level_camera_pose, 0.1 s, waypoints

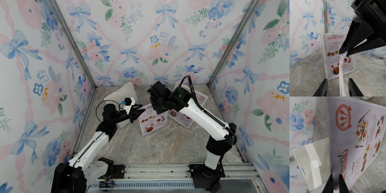R 47 565 411, -25 80 55, 35 60 -72, 8. L -28 586 394, 90 4 43, 43 -5 -90, 32. Camera 885, -1 77 64, 100 2 0
R512641353475580555535560428008 L493647349590504543543495410032

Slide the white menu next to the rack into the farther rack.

R512641353475580554535560428000 L494643349590501543543498410027
